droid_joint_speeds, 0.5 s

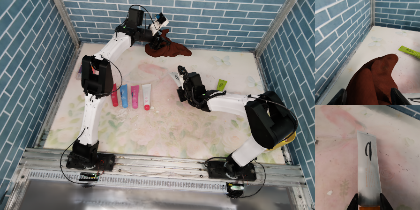R joints 36 93 47 4 15 1, 367 -92 89, 73 21 -65, 40 -90 16, 27. L joints -17 137 128 -26 45 29, 560 10 223, 35 -85 -39, -93 -36 -5, 56. Camera -180 18 830, 51 2 -86, 6 -100 2

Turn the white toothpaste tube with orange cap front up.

[-0.50, 0.24, -0.15, 0.54, -1.30, 1.10, 0.89, 0.00, 0.00, -0.01, 0.01, -0.01, -0.01, 0.66]
